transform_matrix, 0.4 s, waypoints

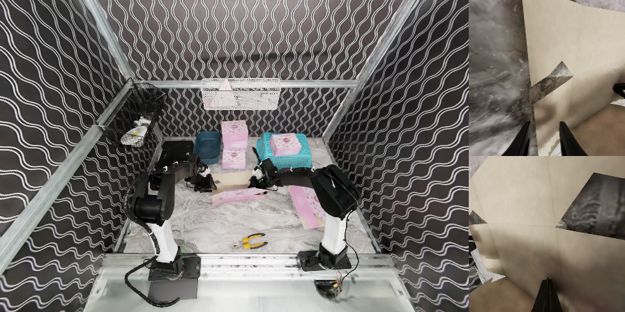R 334 -23 14, 9 63 -77, -10 -76 -64, 0. L 344 167 27, 1 -52 -85, 5 -85 52, 31. Camera -60 72 799, 63 -3 -78, -5 -100 0
right matrix: 0.991 -0.101 0.087 0.334 -0.133 -0.764 0.632 -0.023 0.003 -0.638 -0.770 0.014; gripper: 0.000
left matrix: 0.999 0.048 0.013 0.344 0.048 -0.851 -0.523 0.167 -0.014 0.523 -0.852 0.027; gripper: 0.031

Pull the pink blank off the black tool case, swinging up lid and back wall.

right matrix: 0.990 -0.121 0.071 0.329 -0.139 -0.773 0.618 -0.026 -0.020 -0.622 -0.783 0.008
left matrix: 0.998 0.067 0.000 0.336 0.063 -0.948 -0.312 0.151 -0.021 0.311 -0.950 0.034; gripper: 0.027
